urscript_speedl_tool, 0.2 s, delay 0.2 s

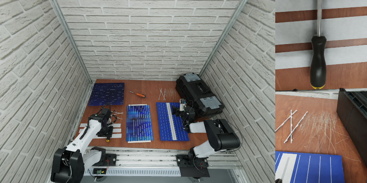R 351 796 499, 0 39 92, 100 -8 4, 94. L -214 812 268, 0 100 -1, 100 0 -5, 48. Camera 878, 0 77 64, 100 0 0

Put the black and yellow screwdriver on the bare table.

speedl(in_tool([0.000, 0.000, 0.000, 0.00, 0.00, 0.00]), a=5) # right
rq_move(0) # right
speedl(in_tool([0.026, -0.005, 0.060, 0.00, 0.00, 0.00]), a=5) # left
rq_move(126) # left
